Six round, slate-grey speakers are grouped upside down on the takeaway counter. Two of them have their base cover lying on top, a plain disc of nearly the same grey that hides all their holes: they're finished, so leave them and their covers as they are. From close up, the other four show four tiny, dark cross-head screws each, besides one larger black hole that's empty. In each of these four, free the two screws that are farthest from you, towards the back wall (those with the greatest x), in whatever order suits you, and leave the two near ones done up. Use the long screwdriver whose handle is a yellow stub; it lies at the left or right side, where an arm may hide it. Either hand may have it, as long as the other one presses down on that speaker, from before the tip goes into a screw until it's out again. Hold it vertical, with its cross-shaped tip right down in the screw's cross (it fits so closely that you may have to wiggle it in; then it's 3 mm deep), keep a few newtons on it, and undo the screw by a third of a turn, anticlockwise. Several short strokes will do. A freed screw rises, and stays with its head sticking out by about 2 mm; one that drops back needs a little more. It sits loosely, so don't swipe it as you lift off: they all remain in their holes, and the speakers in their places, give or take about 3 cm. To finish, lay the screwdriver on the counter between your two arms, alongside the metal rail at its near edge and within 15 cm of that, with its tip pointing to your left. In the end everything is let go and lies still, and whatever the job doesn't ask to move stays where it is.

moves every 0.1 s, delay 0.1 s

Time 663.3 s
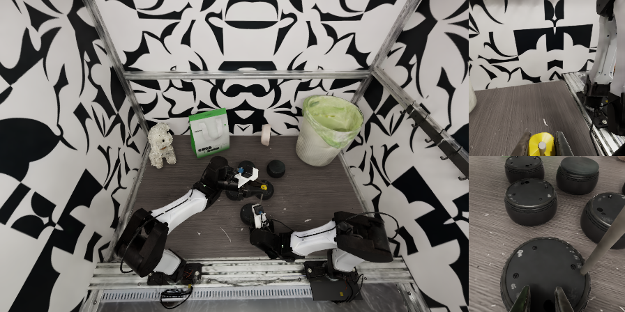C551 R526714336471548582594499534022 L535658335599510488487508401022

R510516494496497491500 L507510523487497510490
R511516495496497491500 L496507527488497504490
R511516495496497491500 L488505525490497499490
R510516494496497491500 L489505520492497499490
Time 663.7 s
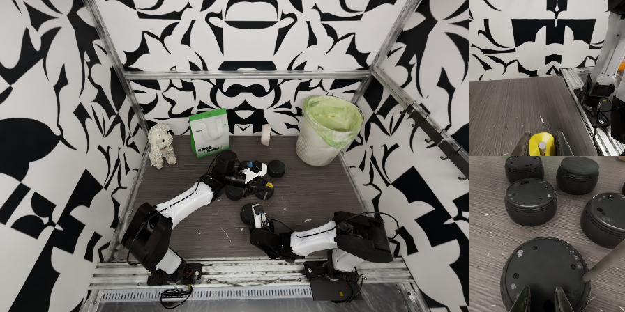C551 R526714336471548582594499534022 L537658341598513487488498401022

R510516494496497491500 L490506510496498498490
R510516494496497491500 L489506502500498498490
R510516494496497491500 L488507498503498497490
R510516494496497491500 L487508497503497498490
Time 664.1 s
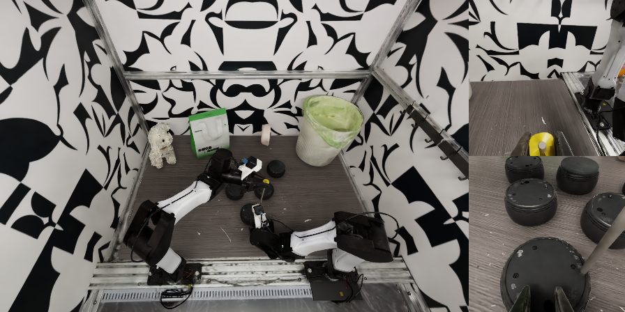C551 R526714336471548582594499534022 L535658342599509487488497401022

R510516494496497491500 L490508500502497499490
R511516494496497491500 L495507501501497501490
R511516494496497491500 L498505501501497503490
R511516495496497491500 L500504499502497503490
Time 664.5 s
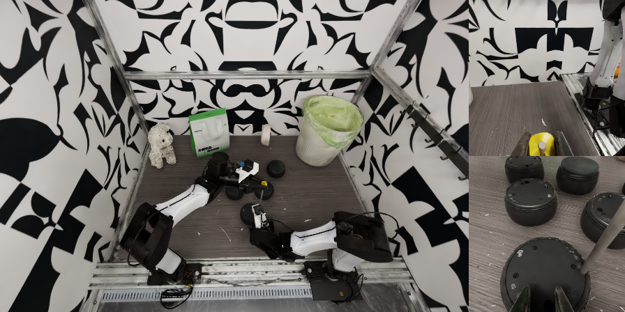C551 R526714336471548582594499534022 L533658341599507487487500401022

R511516495496497491500 L501504499502498504490
R510516494496497491500 L500504500501497503490
R510516494496497491500 L500504501500497503490
R510516494496497491500 L499504502500497503490
